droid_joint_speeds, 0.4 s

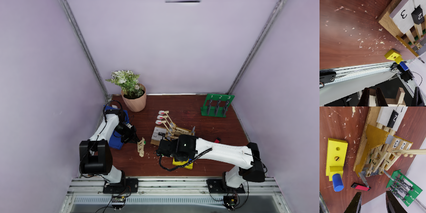R joints 77 95 92 -83 31 -21, 155 -29 204, 51 -8 -86, 86 14 50, 33. L joints 1 89 69 -85 35 -17, 213 213 152, -21 -58 -79, 44 -77 46, 7. Camera -123 67 884, 64 1 -77, 0 -100 -1

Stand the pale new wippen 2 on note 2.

[0.34, 0.42, 0.47, 0.14, 0.28, -1.10, 0.62, -0.35, 0.05, -0.12, 0.08, 0.44, -1.50, 1.00]
